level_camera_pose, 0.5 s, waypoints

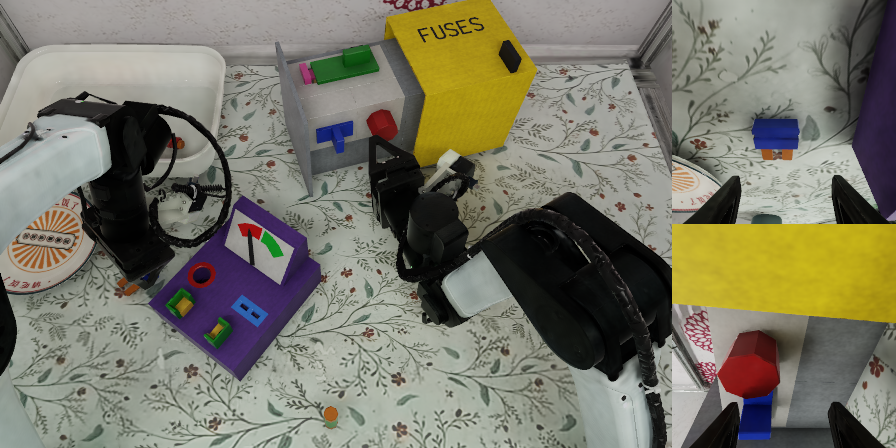R 64 626 461, -34 5 94, 12 99 -1, 60. L -279 654 299, -18 97 -18, 71 0 -70, 61. Camera 708, 0 87 49, 100 0 0
R516656365466505594512599499060 L430663325482597482571500430061

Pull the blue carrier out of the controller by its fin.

R517650360468506594543590509060 L430663325482597482571500430062
